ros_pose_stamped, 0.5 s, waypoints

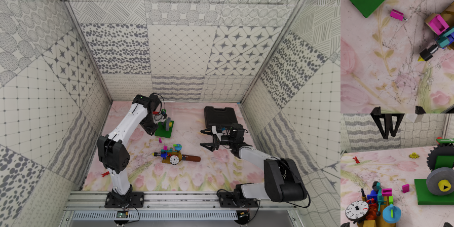R 279 -123 191, 17 98 -11, 98 -18 -3, 79. L 311 180 204, 1 0 -100, -78 -62 0, 34. Camera -116 76 888, 64 -1 -77, 0 -100 2
right_pose: {position: {x: 0.2786, y: -0.1227, z: 0.1907}, orientation: {x: -0.576, y: -0.471, z: -0.505, w: 0.436}}
right_gripper: {position: 0.0790}
left_pose: {position: {x: 0.3106, y: 0.1804, z: 0.2038}, orientation: {x: 0.901, y: -0.433, z: 0.004, w: 0.000}}
left_gripper: {position: 0.0341}

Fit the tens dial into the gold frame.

right_pose: {position: {x: 0.3002, y: -0.1143, z: 0.2788}, orientation: {x: -0.549, y: -0.452, z: -0.536, w: 0.455}}
right_gripper: {position: 0.0799}
left_pose: {position: {x: 0.3789, y: 0.3036, z: 0.1905}, orientation: {x: 0.994, y: -0.108, z: 0.034, w: -0.002}}
left_gripper: {position: 0.0380}
